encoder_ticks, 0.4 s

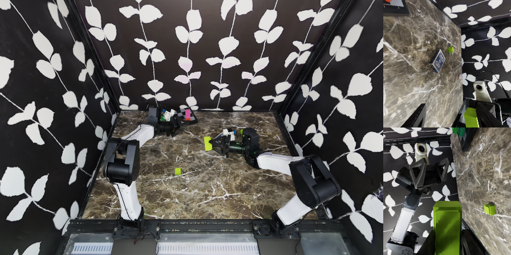R joints 23 94 44 32 -51 81, 337 -30 186, 28 94 -19, -16 -15 -98, 31. L joints -8 110 77 -11 53 -41, 452 107 177, 32 -85 -41, -4 -45 89, 62. Camera -136 81 884, 64 -1 -77, 0 -100 2
2306,3118,2545,2413,1469,2975,31,1954,3296,2924,1921,2648,1585,62

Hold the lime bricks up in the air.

2348,3134,2554,2602,1525,3070,17,1979,3203,2772,2159,2853,1380,62
